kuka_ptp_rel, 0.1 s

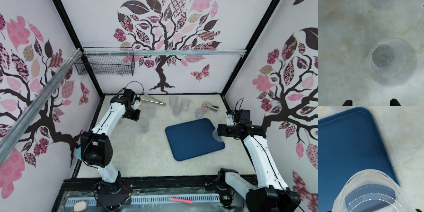R joints -9 58 57 -58 -1 -2, 247 -341 189, 50 -5 -86, -12 -99 -1, 70. L joints -14 97 88 -62 7 8, 367 206 175, 28 -17 -94, -36 -93 6, 35. Camera -132 69 878, 64 -2 -76, -3 -100 1

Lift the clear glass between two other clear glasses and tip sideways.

R: PTP_REL {A1 -0.21, A2 -0.02, A3 -1.79, A4 2.65, A5 -0.03, A6 -0.19}
R: GRIP(29.2)
L: PTP_REL {A1 -0.16, A2 0.74, A3 -0.73, A4 2.41, A5 -0.07, A6 -0.15}
L: GRIP(35.7)
